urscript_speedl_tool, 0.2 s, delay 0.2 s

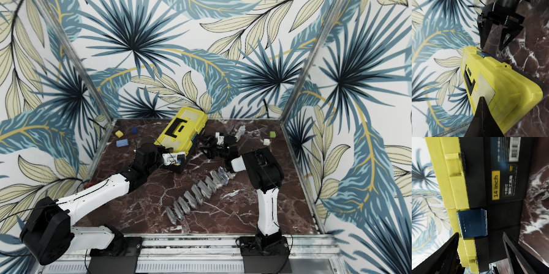R -24 774 573, -84 16 51, 11 99 -12, 75. L -156 687 477, 38 43 82, 12 86 -50, 0. Camera 894, 0 78 62, 100 0 0

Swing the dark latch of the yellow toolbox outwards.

speedl(in_tool([0.001, 0.003, -0.001, 0.00, -0.02, 0.01]), a=5) # right
rq_move(46) # right
speedl(in_tool([0.004, 0.000, 0.002, 0.01, 0.00, 0.00]), a=5) # left
rq_move(255) # left
